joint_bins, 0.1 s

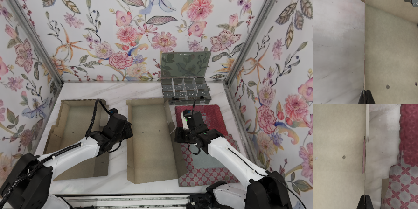R joints 18 68 42 -27 -9 26, 284 -183 129, 50 34 -80, 1 -92 -39, 2. L joints -40 92 55 -10 -9 -47, 341 54 122, 62 -31 -72, 4 -91 42, 2. Camera -108 -28 900, 60 -8 -79, -11 -99 2

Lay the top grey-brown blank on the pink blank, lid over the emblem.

118 126 127 125 122 119 0 123 133 135 125 125 125 0
